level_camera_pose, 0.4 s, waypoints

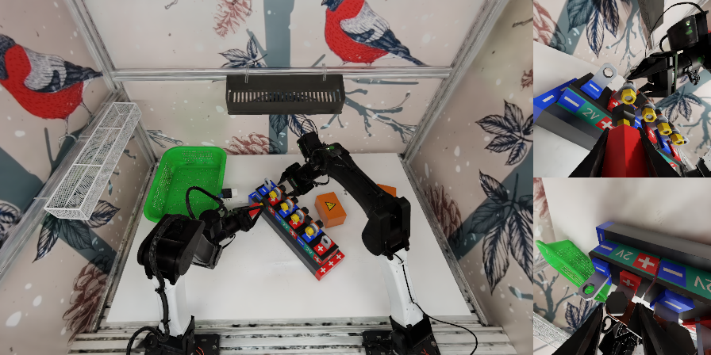R 62 737 563, -58 81 10, 57 48 -67, 42. L -31 765 500, 78 4 63, 47 -70 -54, 32. Camera 887, 0 77 64, 100 0 0
R515684391442581510557548433042 L492691375578504563547430446032

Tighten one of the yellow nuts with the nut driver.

R529681383448586500558535426042 L492688374579500561505400494000
